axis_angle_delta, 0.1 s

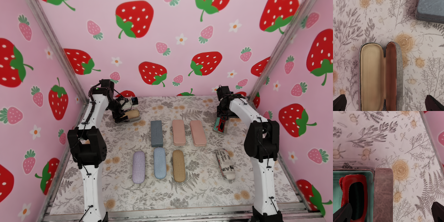R 545 -355 72, 31 -53 -79, -40 -82 40, 95. L 541 266 112, 31 -33 -89, -94 -26 -23, 95. Camera -43 74 805, 65 -4 -76, -4 -100 2

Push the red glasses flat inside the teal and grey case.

right position: 0.0 0.3 -1.3; rotation: -0.90 0.43 0.00 1.7; gripper: 9.6
left position: 0.0 0.0 0.0; rotation: 0.03 -1.00 0.02 0.1; gripper: 9.6
